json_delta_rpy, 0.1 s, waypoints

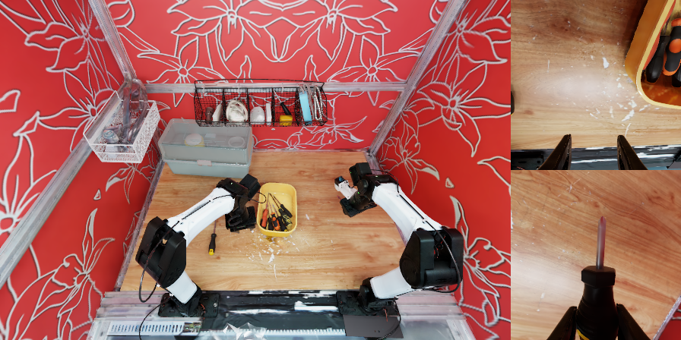R 305 -296 119, 22 -4 -98, 40 -91 13, 33. L 229 117 119, -2 -13 -99, 14 -98 12, 42. Camera -142 77 892, 65 0 -76, -1 -100 0

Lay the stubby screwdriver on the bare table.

{"right": {"position": {"x": -25.5, "y": -27.8, "z": -3.9}, "rotation": {"roll": 3.4, "pitch": 1.2, "yaw": -7.8}, "grip": 0.00}, "left": {"position": {"x": 10.4, "y": -37.0, "z": 2.3}, "rotation": {"roll": -0.5, "pitch": 2.8, "yaw": 2.3}}}
